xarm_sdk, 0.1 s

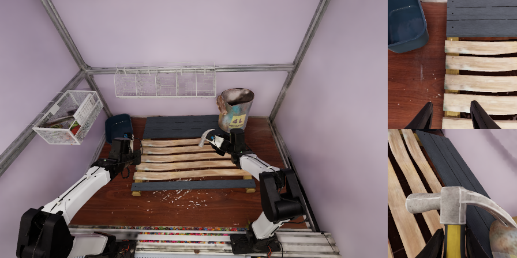R 446 -171 154, 70 55 -45, 71 -50 50, 25. L 383 231 158, 68 0 -73, -2 -100 -1, 45. Camera -85 -61 878, 65 -2 -76, -5 -100 -2
right.set_servo_cartesian([445.9, -170.5, 154.4, 132.1, -48.0, 94.0])
right.set_gripper_position(237)
left.set_servo_cartesian([382.7, 231.4, 157.7, -179.2, -42.9, -1.4])
left.set_gripper_position(435)

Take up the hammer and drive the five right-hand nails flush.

right.set_servo_cartesian([429.7, -119.1, 144.3, 159.4, -52.5, 57.1])
right.set_gripper_position(0)
left.set_servo_cartesian([379.7, 230.8, 153.0, -179.9, -41.8, -2.0])
left.set_gripper_position(440)
